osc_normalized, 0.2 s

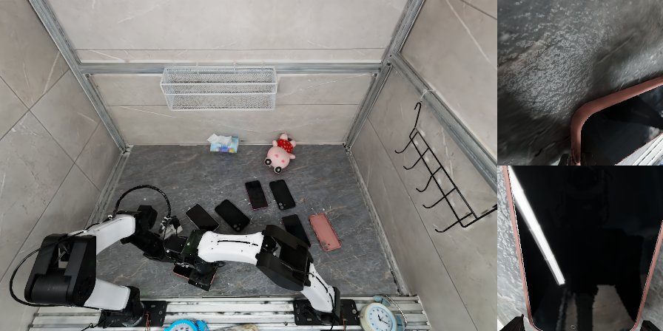R 114 75 30, -1 -1 -100, 95 -32 0, 72. L 164 208 22, -19 -51 -84, -27 -79 54, 10. Camera -117 -57 888, 64 -1 -77, -1 -100 0

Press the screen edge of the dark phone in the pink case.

[-0.002, -0.003, 0.001, 0.000, 0.000, 0.000, -0.57, 0.000, 0.000, 0.000, 0.000, 0.000, 0.000, 0.81]
